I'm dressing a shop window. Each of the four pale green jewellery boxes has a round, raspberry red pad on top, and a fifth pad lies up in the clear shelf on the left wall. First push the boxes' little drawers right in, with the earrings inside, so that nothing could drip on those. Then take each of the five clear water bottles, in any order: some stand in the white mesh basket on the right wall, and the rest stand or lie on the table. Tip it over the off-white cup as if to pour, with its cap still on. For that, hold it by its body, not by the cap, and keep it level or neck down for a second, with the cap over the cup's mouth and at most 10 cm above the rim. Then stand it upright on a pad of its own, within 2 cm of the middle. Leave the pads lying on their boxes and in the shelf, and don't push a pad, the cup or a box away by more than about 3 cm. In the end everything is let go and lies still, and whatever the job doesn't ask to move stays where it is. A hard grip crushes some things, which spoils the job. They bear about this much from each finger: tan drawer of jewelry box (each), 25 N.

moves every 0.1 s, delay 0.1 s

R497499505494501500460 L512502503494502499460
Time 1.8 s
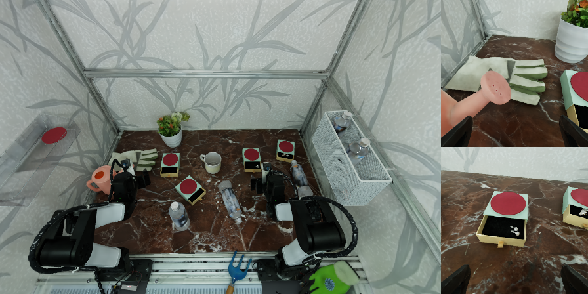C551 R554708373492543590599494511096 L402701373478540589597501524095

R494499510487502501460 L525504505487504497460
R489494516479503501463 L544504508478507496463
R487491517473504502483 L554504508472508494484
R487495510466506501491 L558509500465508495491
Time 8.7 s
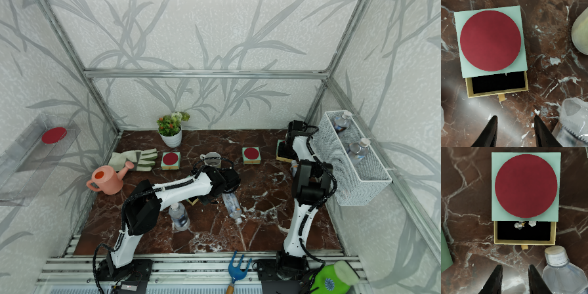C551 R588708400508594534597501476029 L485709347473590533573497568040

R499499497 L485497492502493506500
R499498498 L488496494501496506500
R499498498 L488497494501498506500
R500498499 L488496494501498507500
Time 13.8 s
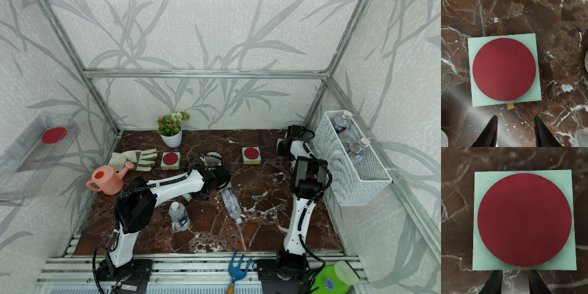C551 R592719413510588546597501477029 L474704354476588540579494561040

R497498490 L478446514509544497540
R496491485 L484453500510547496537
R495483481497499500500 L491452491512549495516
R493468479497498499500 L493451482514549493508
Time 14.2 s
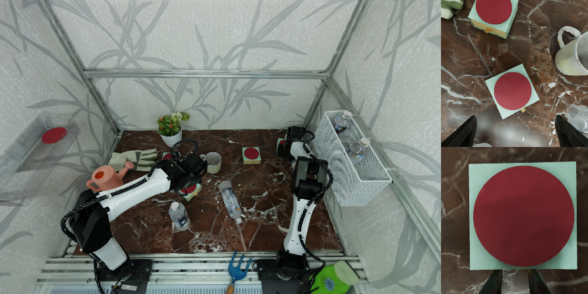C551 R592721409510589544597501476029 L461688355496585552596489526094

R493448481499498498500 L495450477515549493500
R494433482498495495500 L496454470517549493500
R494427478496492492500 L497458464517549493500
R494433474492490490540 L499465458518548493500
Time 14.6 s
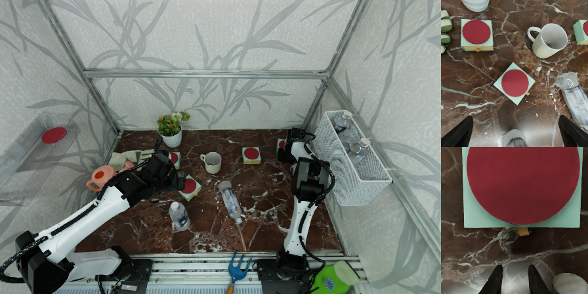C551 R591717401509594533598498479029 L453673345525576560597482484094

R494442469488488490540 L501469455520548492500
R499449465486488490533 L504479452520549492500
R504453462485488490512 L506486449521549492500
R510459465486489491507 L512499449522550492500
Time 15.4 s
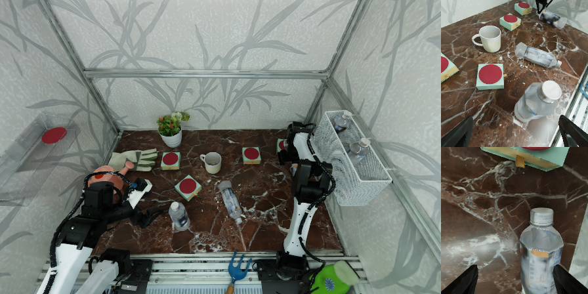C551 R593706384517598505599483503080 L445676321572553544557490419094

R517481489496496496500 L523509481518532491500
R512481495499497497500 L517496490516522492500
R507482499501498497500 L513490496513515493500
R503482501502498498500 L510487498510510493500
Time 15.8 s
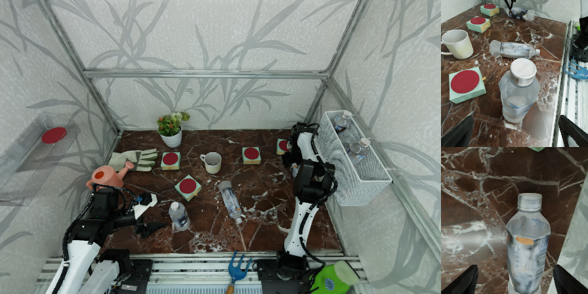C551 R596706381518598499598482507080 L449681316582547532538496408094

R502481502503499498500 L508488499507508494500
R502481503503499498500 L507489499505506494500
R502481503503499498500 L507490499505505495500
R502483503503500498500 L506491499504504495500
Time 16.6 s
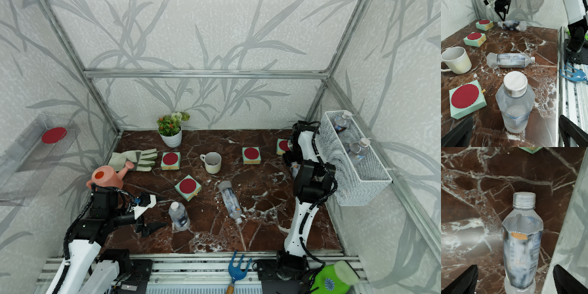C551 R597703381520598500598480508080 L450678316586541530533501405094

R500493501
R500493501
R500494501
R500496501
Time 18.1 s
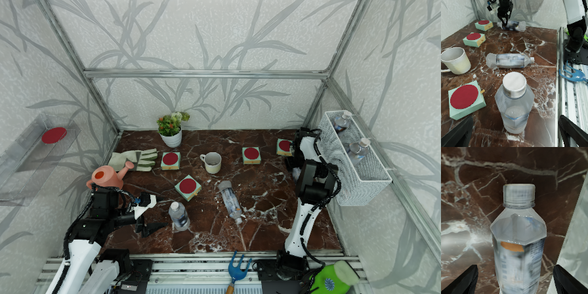C551 R602712379521598501598479506080 L451678316586541530532501405094

R506534505
R503530502
R502527499497498501500
R500525497496498502500
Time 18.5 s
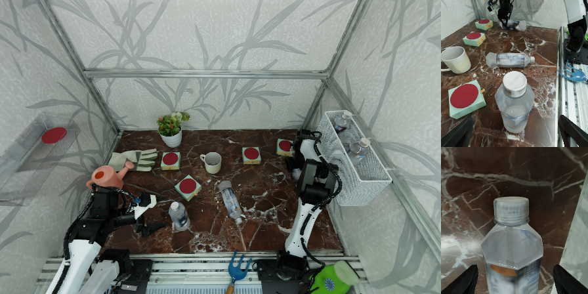C551 R603715381522597505597478506080 L451678316586541530533500405094

R500524497496499502500
R499524496495499502500
R499524495495499502500
R499521495496499502500
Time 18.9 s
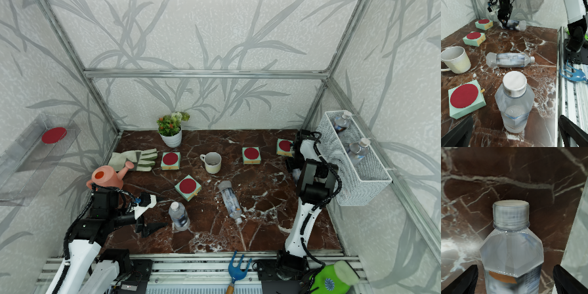C551 R603718381521598503597478507080 L451678316586541530533500405094

R499513496
R500503500
R500499502
R500498501
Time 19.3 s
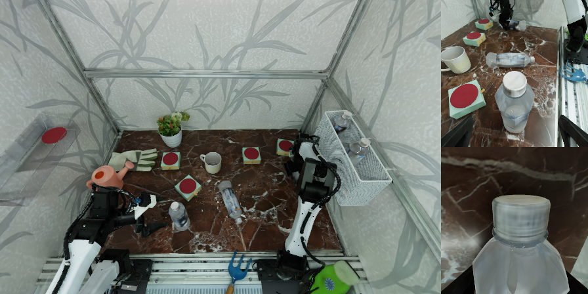C551 R604721380521598501597479508080 L451678316586541530533500405094

hold
hold
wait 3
R500499500500500500460
R500499500500500500460
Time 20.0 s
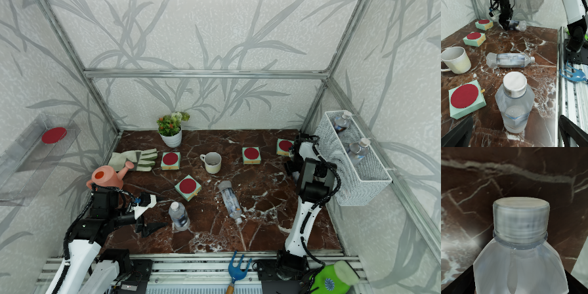C551 R603721380521598501598479508062 L451678316586541530533500405094

R500499500500500500460
R500499500500500500460
R500499500500500500460
R500499500500500500460
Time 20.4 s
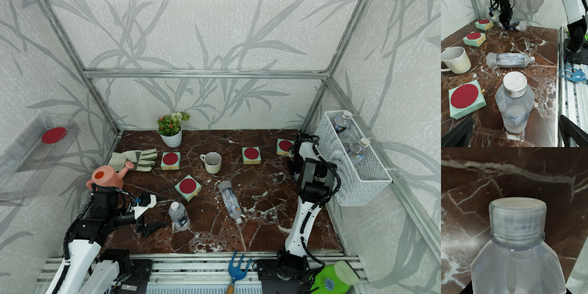C551 R603721380521598501598479508053 L451678316586541530533500405094

R495490500
R491481500
R477466503501497497490
R465451505501493494490
R446443511503487488490
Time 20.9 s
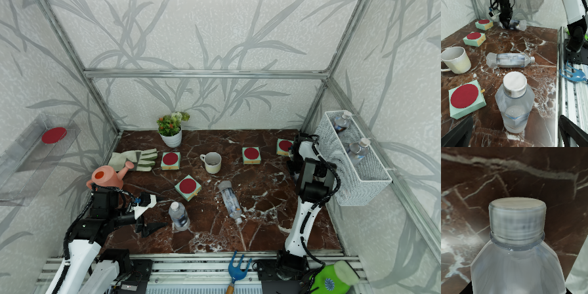C551 R599718380521598500597479511053 L451678316586541530533500405094

R437440513504482484490
R433447511504480480490
R435455510504479478490
R437461508504479476490 L504505501
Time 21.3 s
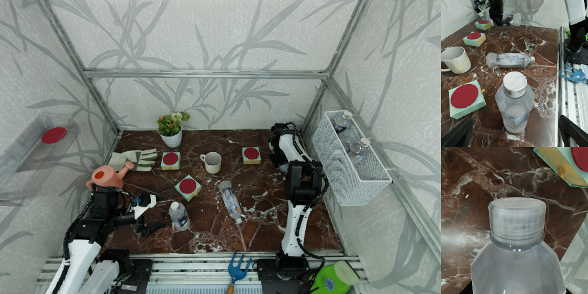C551 R575704385533594510587465535053 L451678316586541530533500405094

R438462508505479475490 L508510503
R438462508507478475490 L512516506
R438464508507477475490 L513522509
R438469505507477474490 L515523512500497500500
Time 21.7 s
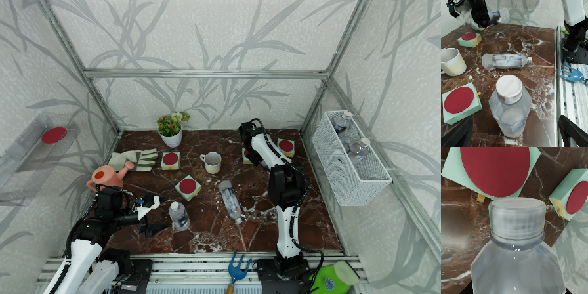C551 R550695388547585526566447553053 L455681315587541526529499404094

R437473504506476473490 L516522515501496499500
R436478501506476472490 L515519516502495499500
R435479500506476471490 L513516516502495499500
R442480499507478473490 L511511515503495499500
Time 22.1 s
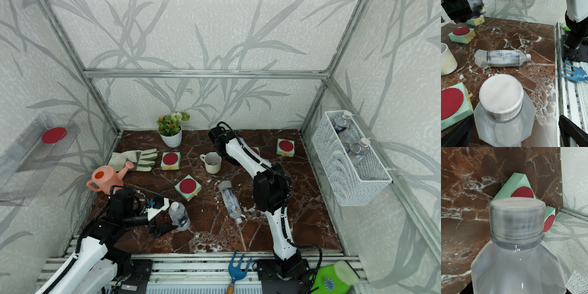C551 R526689389553572545536433564053 L460688317587542525528498404094

R449480500507480475490 L509510514503495499500
R466482500506486479490 L507510511503495499500
R476484502506490483490 L505509509503496499500
R490488502505495488490 L503506508503496499500
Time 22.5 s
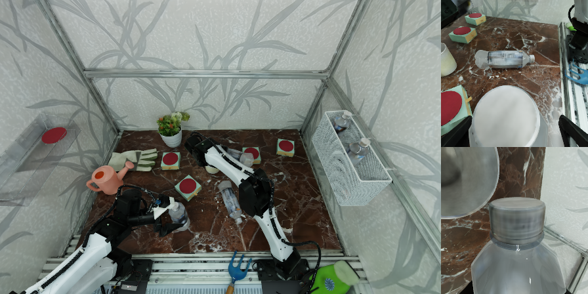C551 R510685388554560559511426566053 L463690319587542527530499405094

R497492502504497491490 L500504506502497499500
R501494503503499493490 L499504504502497500500
R501495502503499494490 L498504503
R501496502503500495490 L498505502
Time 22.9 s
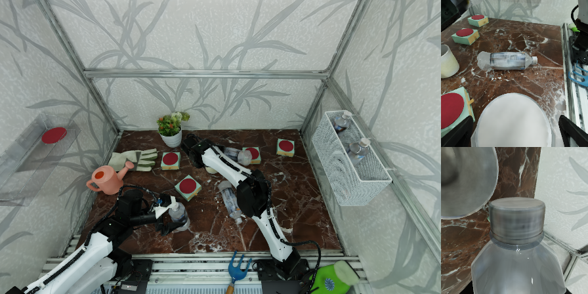C551 R509684388555558560507425566053 L464690320587541528531500405094

R500496502503500495490 L499505502
R500497501502500496490 L499505501
R499498501 L499503501
R498499500
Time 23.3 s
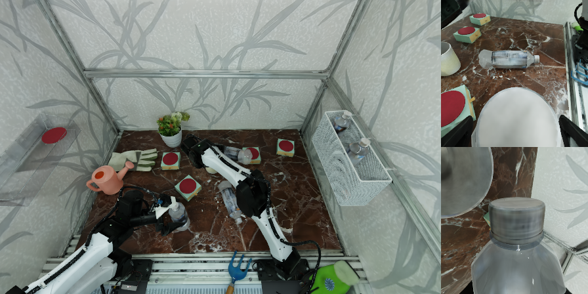C551 R510683389558554561504423564053 L464692321586541530533500405094

R498499499
hold
hold
hold
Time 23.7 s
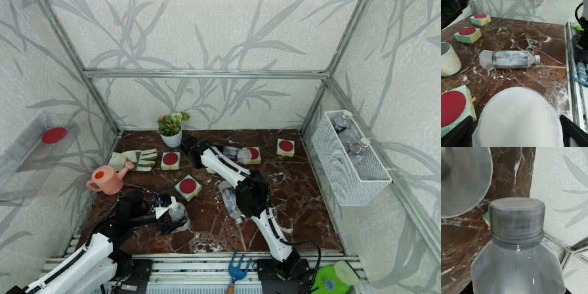C551 R509683389558553562503423564053 L464691321586541530533500406094

hold
hold
L500501499500500500460
L500501499500501500460
L500501500499500500460
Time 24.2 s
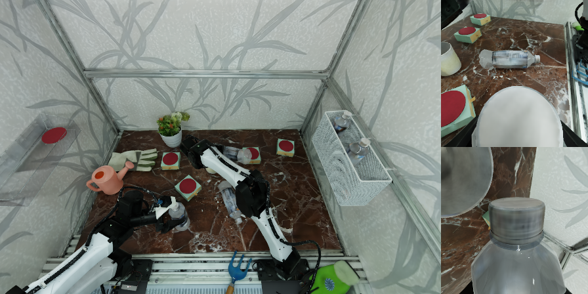C551 R509683389558553562503423564053 L464692321586541530533500406057

L500500500500500500460
L501499499500501499460
L500499500500501499460
L500500500500501500460
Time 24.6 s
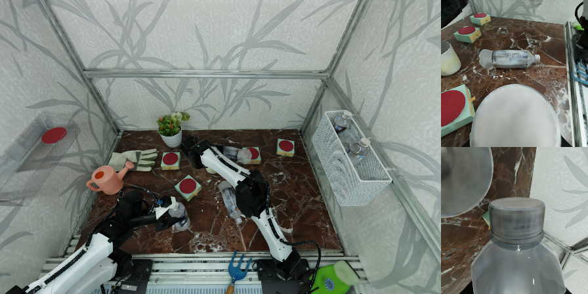C551 R509683389558553562503423564053 L464692321586541530533500406053

R511495510507504506490 L501490499
R523490520514509510490 L501480499
R540482533524514518490 L509472512491496495490
R556466544535520525490 L517466525482492490490
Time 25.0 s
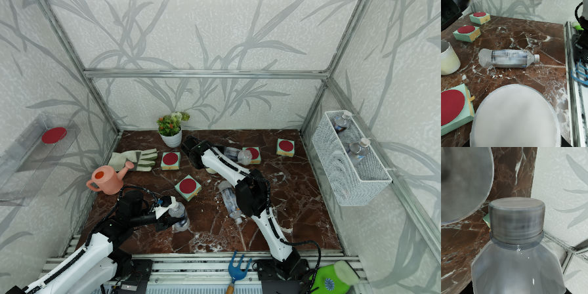C551 R513687392559553561508421561053 L464689321586541530533498406053

R564451549544522530490 L526467541472486485490
R562443552550522532490 L533473550466483481490
R560447549552521531490 L537473556464480478490
R559452547552520530490 L538470561464477475490
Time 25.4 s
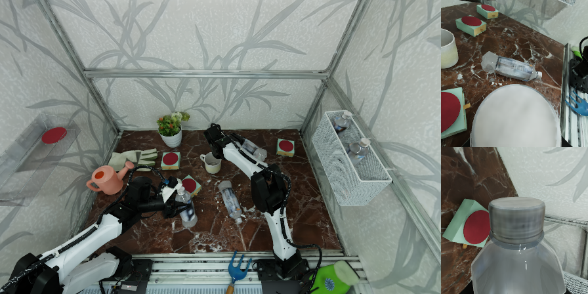C551 R536679405562545564539411525053 L472687333586543527544461419056

R562455542553519530490 L540468565464476473460
R566454539554518529490 L541471566464476472460
R569451534555516529490 L541475566463476472460
R569448532557514528490 L541477566463476471460
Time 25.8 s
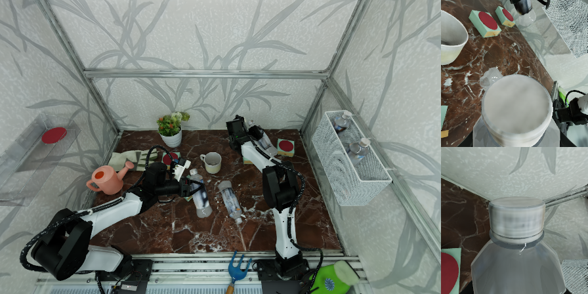C551 R559677416568533565557421480053 L485685352588536531547425454059

R570450527558512526490 L540479565463475471490
R570453524558511525490 L539481565463475470460
R570467520558510523490 L538485562464476471460
R570482518557509522490 L536488561464477471460
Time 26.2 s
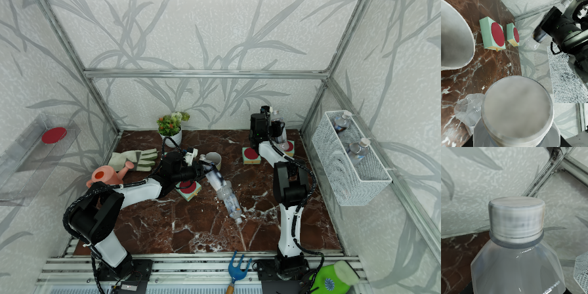C551 R583668423575517564563454438053 L497685370588529539532405498053

R554506515548506518490 L532490554468479473490
R538521511539503514490 L528491548471480475490
R517517507528500509490 L521491536477484480490
R503505504522498506490 L517491529483487484490
